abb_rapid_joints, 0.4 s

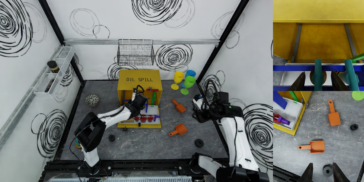R joints -13 64 68 -70 -15 -30, 244 -313 230, 43 17 -89, 35 -94 0, 36. L joints -43 102 69 -14 -32 -30, 400 55 149, 78 -1 -63, -1 -100 0, 46. Camera -119 63 901, 64 -2 -77, -1 -100 1
T_ROB_R: MoveAbsJ [-13.5,63.9,67.9,-70.5,-14.8,-30.2], vmax, fine, tool0;
T_ROB_R: g_MoveTo 36.3;
T_ROB_L: MoveAbsJ [-42.8,102.1,69.1,-14.2,-32.0,-30.3], vmax, fine, tool0;
T_ROB_L: g_MoveTo 45.6;

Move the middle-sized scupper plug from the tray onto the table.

T_ROB_R: g_MoveTo 36.9;
T_ROB_L: MoveAbsJ [-42.5,102.3,69.5,-14.4,-31.3,-29.8], vmax, fine, tool0;
T_ROB_L: g_MoveTo 8.0;
